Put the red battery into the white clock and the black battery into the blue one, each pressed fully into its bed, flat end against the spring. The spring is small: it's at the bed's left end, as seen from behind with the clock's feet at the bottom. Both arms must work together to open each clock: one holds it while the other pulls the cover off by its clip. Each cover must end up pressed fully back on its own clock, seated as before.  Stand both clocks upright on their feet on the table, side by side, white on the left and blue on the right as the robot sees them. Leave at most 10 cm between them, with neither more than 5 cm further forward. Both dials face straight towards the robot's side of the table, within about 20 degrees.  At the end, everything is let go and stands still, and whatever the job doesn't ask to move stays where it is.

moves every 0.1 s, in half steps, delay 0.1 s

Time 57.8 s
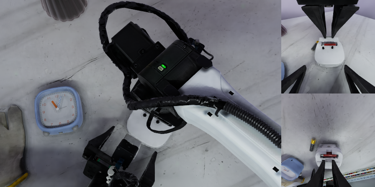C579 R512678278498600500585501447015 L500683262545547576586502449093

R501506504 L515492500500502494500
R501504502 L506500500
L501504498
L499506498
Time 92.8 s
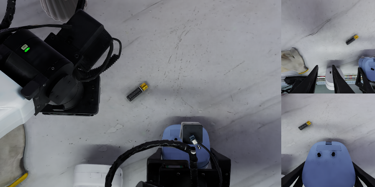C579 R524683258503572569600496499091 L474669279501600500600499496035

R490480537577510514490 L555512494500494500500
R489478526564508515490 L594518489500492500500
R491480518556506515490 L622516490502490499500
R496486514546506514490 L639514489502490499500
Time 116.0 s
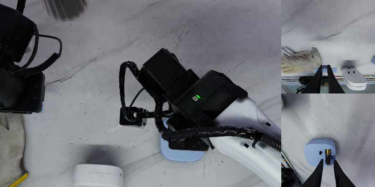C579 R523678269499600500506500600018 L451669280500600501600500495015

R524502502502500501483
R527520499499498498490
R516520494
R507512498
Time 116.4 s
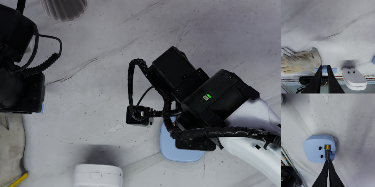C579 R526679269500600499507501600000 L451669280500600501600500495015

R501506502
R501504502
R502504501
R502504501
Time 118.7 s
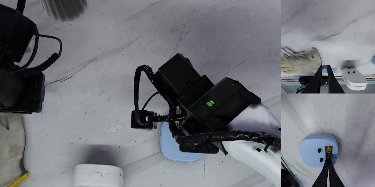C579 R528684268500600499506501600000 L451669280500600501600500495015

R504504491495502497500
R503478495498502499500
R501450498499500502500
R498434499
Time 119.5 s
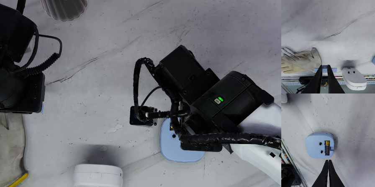C579 R527674269498600502506498600000 L451669280500600501600500495015

R501500496
hold
hold
hold
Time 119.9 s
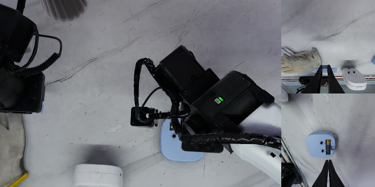C579 R527674269499600501506499600000 L451669280500600501600500495015

hold
hold
R498504499
R499506498
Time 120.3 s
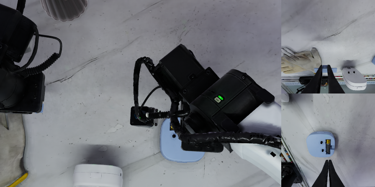C579 R527674269499600501506499600000 L451669280500600501600500495015

R499504498
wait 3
R495490497502510509500
R491482494502520517500
R481478493506544534514 L504502499
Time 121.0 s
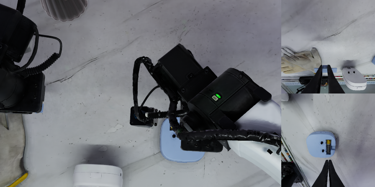C579 R527674268499600499508501600000 L451669280500600501600500495015

R472476497511566552513 L506504500
R467484493521586563531 L531508502500496500490
R459490498529598572522 L555512502500492500490
R467490502539606572527 L595514500502490501490
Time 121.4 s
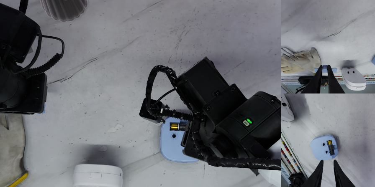C579 R527674264478597510542500591034 L454670279499600499600501495015

R470482511547612572516 L620514498506488500490
R479468517557616568522 L640512493509488498490
R490460522564620566515 L645514490508488500490
R503464519572622558522 L641514489506488502490
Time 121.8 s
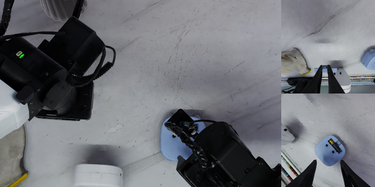C579 R525675258467584542578499562064 L477672276499600500600500493015

R515472514576622551514 L637516490505488503490
R513476507577614547521 L631516488505488503490
R512474503579606545514 L628516484505490505490
R508490500569586536512 L622516482504492507490
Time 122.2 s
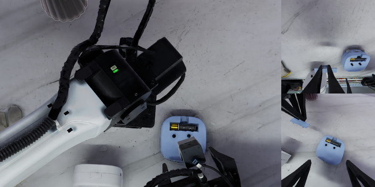C579 R524679253487565575597494522091 L502674274501600502600500493015

R501500498558566530505 L620518482504492509490
R501504502542544521500 L601524487504494507490
R505506505528526511500 L581530490505494505490
R506488508519512513500 L537526499505494505490
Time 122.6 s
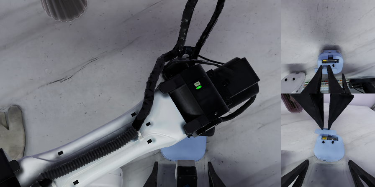C579 R523685251506551586600495496094 L524677271502600503600498492015

R502476509513504512500 L512520509506496502490
R500474508514502510500 L495508511503496503490
R500474506512500509500 L493500511
R502478507513500507500 L492500508
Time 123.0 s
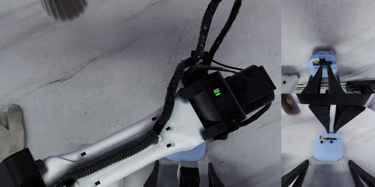C579 R523685251506550586600497494094 L526679271502600504600498492015

R502478507513500507500 L492500508
R502478507513500505500 L492500508
R502480507513500505500 L492500508
R502482507511500505500 L492500508
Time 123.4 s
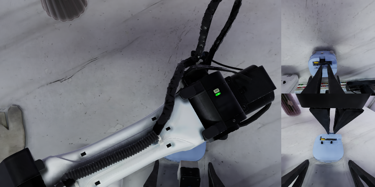C579 R523683252506549587600499494094 L526679271502600504600499492015

R503488505507500504500 L492500508
R501494502 L494500507
L497500503
hold
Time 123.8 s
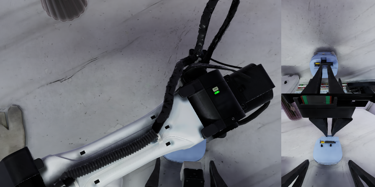C579 R523682252505545589600501494094 L525679272501600505600500493015

hold
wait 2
L499498502502500499490
L497496503503498497490
L493500504
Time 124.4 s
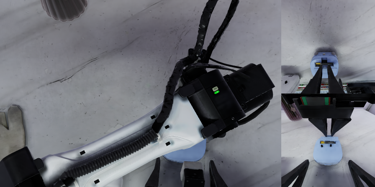C579 R523682252505545589600501494094 L525679272500600505600500494015

L491502502
L494498500501498496490
L500490500501500496490
L502486501
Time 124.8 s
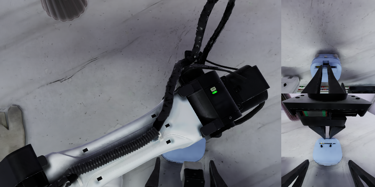C579 R523682252505545589600501494094 L524682272498600505600502494015

L502484501
L502484501
L502484501
L502484501
L502486501
L502486501
L502488501
L502492501
hold
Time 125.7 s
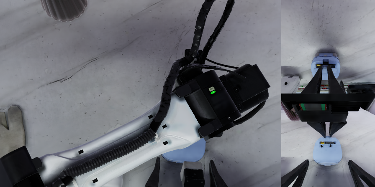C579 R523682252505545589600501494094 L524680272500600506600500495015

L501504498
L501504498
L501504498
L501504498
L501504498
L499504498
L499504498
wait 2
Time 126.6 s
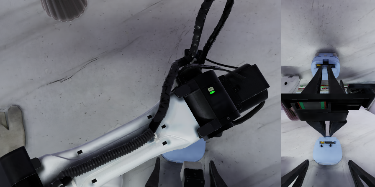C579 R523682252505546589600501494094 L524680272500600505600500495015

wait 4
L500506500
L500510500501500498490
L500518500
L502522501
L498528499499500502490
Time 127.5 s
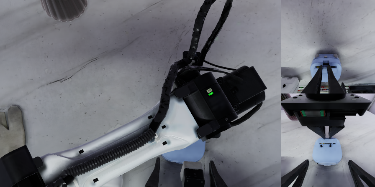C579 R523682252505546589600501494094 L523682272501600505600500495015

L495544497496500507490
L486556490493500513490
L479568486489500518490
L481558487490500516490
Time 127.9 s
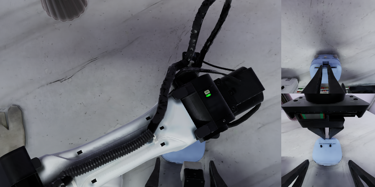C579 R523682252505546589600501494094 L523683272501600505600500495015

L484546490493500513490
L495526497496500507490
L503506503502500501490
L507500506502500499490
L509494506503500497490
L507500506
L503506503500500500490
L503506503
L503506503
L503506503
L503506503
L503506503
L503506503
L503506503
L503506503
L503506503
L503506503
L503506503
L503506503
L503506503
L501502502499500502514
L500498500499500502512
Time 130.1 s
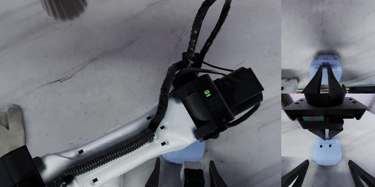C579 R523682252505546589600501494094 L524683272501600505600499494015

L497490497499500502510
R500502500 L489482493
R498510499506500502500 L484464490498500506500
R496516501512500503500 L478446488496500509500
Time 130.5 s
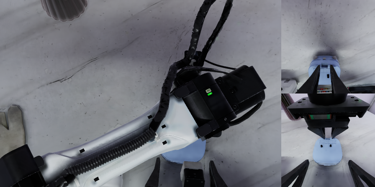C579 R523682252505546589600501494094 L524682273502600506600498494026

R492526500515500504500 L473420493498502508500
R487526503521500507500 L466406495500504506500
R487522509519500507500 L435426502505510505505
R492518514517500505500 L413438510510514503505
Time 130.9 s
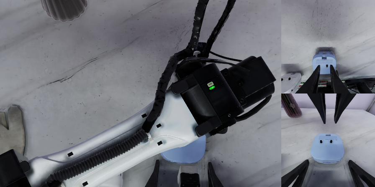C579 R523688251505541591600498495095 L524672274503600506600497493027

R493500521513500507500 L374446515516522500515
R489488526510500509500 L362446522522526495513
R490484530508500508500 L354452520524530496519
R490482532508502508500 L356458521524532496512
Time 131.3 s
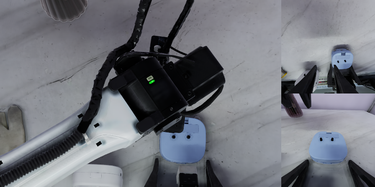C579 R523690253504540592600499496095 L501667275503599510599499484048

R490482532509502506500 L359464517521534497518
R490486530509502504500 L356470512517536496513
R494486531507500504500 L359470511517536496519
R494488531507500504500 L360472505517538496512
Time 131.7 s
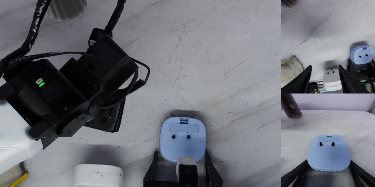C579 R523690257504539592600499496095 L476663278506598517596499473072

R494488531507502504500 L372474500516536496518
R490488530507502506500 L381478498512534495513
R492488525507502506500 L414484498509524496511
R495490519505502505500 L443488498507516498505
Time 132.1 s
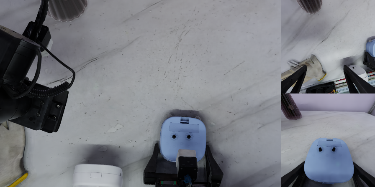C579 R523690260504538593600498496095 L453659281509597524594500466091

R493490513505502505500 L479496493502512499500
R494490509504502507500 L498500491500506500500
R496492507504502507500 L503502488
R496492507505502505500 L503502488
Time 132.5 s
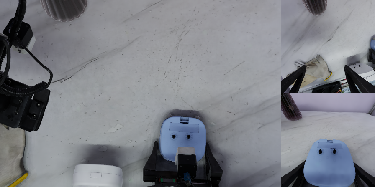C579 R523690261504537593600498497095 L451658282509597524593500462093

R498492508503502505500 L501500490
R498492506 L501500490
R499494502 L501502490
R500494500 L501500490
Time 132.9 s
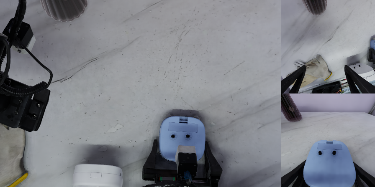C579 R522690262504537593600500496095 L451659281509597524593500462093

R500494500 L500500492
R500496500 L500496494
L499496496
hold
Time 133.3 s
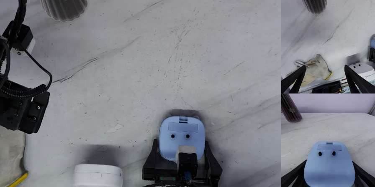C579 R522689262504536593600501496095 L451658281509596524593501462093

hold
hold
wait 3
R500500500500500500484
R500500500500500500484
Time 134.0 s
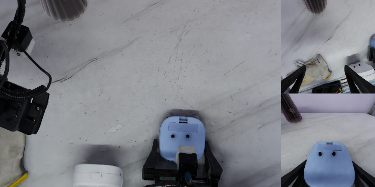C579 R522689262504536593600501496091 L451658280509597524593500462094

R500500500500500500488
R500500500500500500488
R500500500500500500488
R498496499
R498494499496500501490
R501486498488500499490
R503480497480500497490
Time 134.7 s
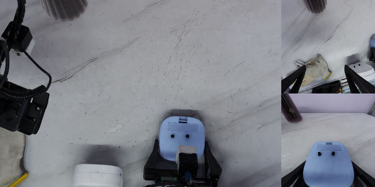C579 R523688262504537593600500496091 L451658280509597524593500462094

R503468495470500494490
R508462494463500492490
R510466484450498493490
R512474476440498493490
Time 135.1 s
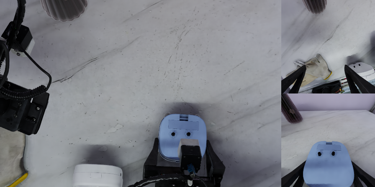C579 R522680262503549587600502495091 L451658280509597524593500462094

R511490459423494493490
R508500446408492495490
R506514436396492494490
R504522429388490492490
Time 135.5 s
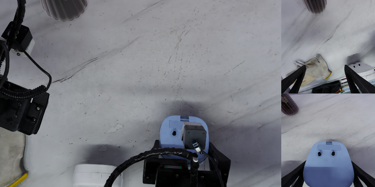C579 R522675259501576565600503494091 L451658280509597524593500462094

R501518424387488496490
R498512419387486498490
R496500418388488502490
R492488419389488506490
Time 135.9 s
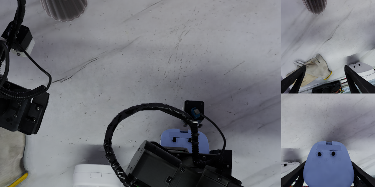C579 R522676254501598522600501494091 L451658280509597524593500462094

R492482419388490508490
R494474420390490511490
R492476426396492512490
R492476434402494512490
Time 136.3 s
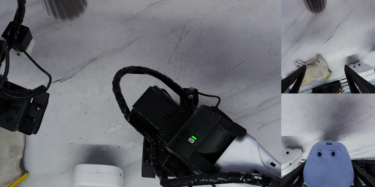C579 R521674250498597477600501495091 L451658280509597524593500462094

R491494446419496510490
R491508456433496510490
R493516463453498506490
R493518471467500506490
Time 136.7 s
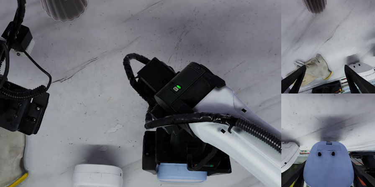C579 R521678247498587450600501497091 L451658280509597524593500462094

R493500478478502505490
R495488480484504504490
R495486480484504504490
R495486480484504504490
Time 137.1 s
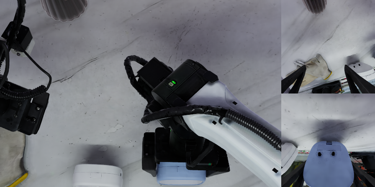C579 R521679247498586449600501498091 L451658280509597524593500462094

R495486480484504504490
R495486480484504504490
R495486480484504504490
R496488483485504502490
R500490485487504501490
R501494490492502500490
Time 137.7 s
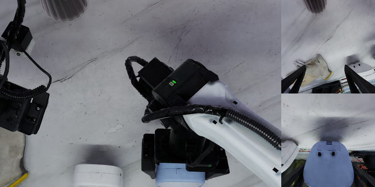C579 R520678245495583445600503496091 L451658280509597524593500462094

R499496496
hold
hold
hold
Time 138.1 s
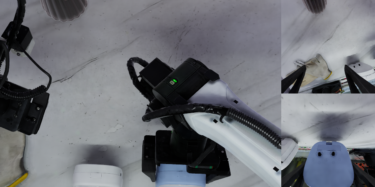C579 R520677244495582443600503495091 L451658280509597524593500462094

hold
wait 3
R500510500
R500518500500500500490
R498528499
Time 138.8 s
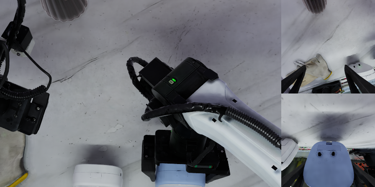C579 R520677244495582443600503495091 L451658280509597524593500462094

R498534499499500502490
R500530500
R500524500
R498512501
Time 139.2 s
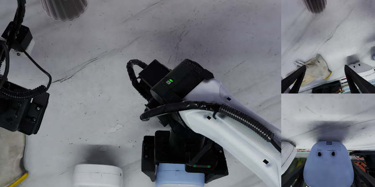C579 R520680244496581442600502495091 L451658280509597524593500462094

R498510501
R499508502501500502514
R498506501503500503505
R498492501
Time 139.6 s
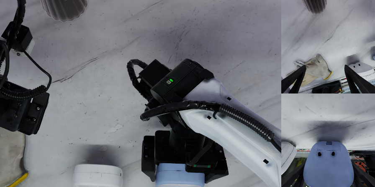C579 R520680244495581442600502495094 L451658280509597524593500462094

R499478502
R500460500
R502444499506500502500
R504438501521500499500
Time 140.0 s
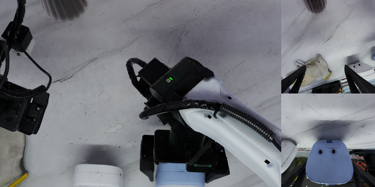C579 R520677244496581441600502495094 L451658280509597524593500462094

R505438503534502496500
R511440513553502495500
R513442520566502492500
R538450545574492494500
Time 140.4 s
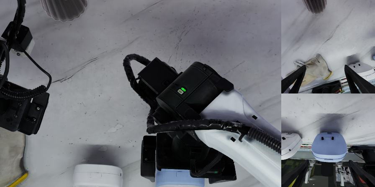C579 R521667244495590457600503496094 L451658280509597524593500462094

R559460569575484497500
R587478597573470498500
R602488615571460498500
R611490630570454500500
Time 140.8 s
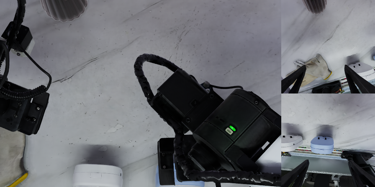C579 R532660253497599486600504507094 L451658280509597524593500462094

R608486633572450502500
R596482626568452507500
R585478619565454511500
R562482595551466509500
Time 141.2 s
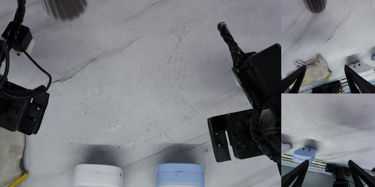C579 R551659268494599512597503523094 L451658280509597524593500462094

R545488576540476506500
R516496550526486503500
R502504532514494502500
R496500524512498501500
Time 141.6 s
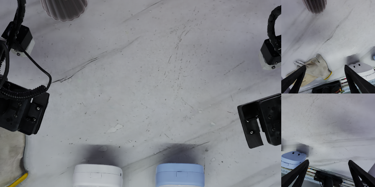C579 R557658273492598520595502531094 L451658280509597524593500462094

R496500522512502501500
R496500522512502501500
R496500522512502501500
R496500522512502501500
R496500522512502501500
R497498520512502501500
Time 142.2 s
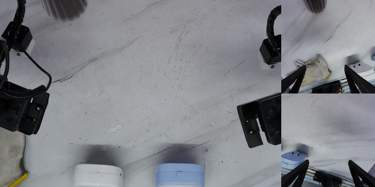C579 R557659274492597521595501531094 L451658280509597524593500462094

R497496518510502501500
R499496512508502502500
R500496508
R501496502
